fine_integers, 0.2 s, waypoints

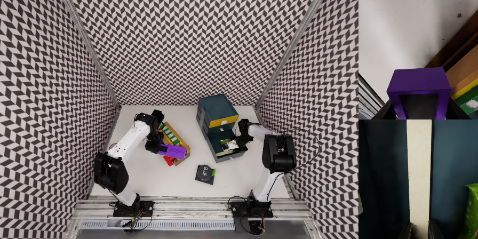R 330 -283 22, -4 19 -98, 97 26 1, 19. L 275 189 165, -1 -8 -100, 96 -28 2, 53. Camera -112 61 901, 62 1 -78, 1 -100 -1
32965,-28306,2167,-18152,-23722,-1944,1907,27460,18859,16483,24627,18499,-830,5305

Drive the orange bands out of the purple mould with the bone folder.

32965,-28306,2166,-18113,-23694,-1955,848,27546,19137,16146,24747,18551,-849,3778
